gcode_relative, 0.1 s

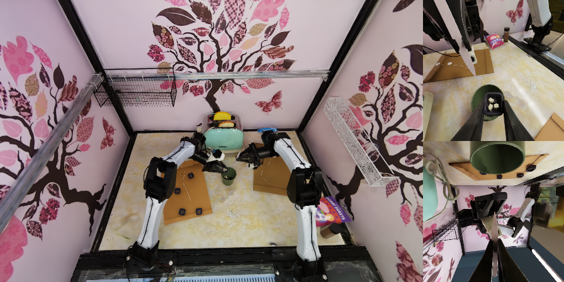R 418 -51 204, -20 96 -20, -98 -20 2, 9. L 397 25 134, -22 -89 -40, -96 26 -4, 30. Camera -85 39 907, 65 5 -76, 8 -100 0

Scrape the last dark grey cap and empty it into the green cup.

T1 G91 G1 X-2.3 Y3.0 Z-1.5 A-0.3 B0.1 C0.5 S0.0
T2 G91 G1 X1.2 Y-2.5 Z-1.0 A0.0 B0.1 C-0.4 S19.4
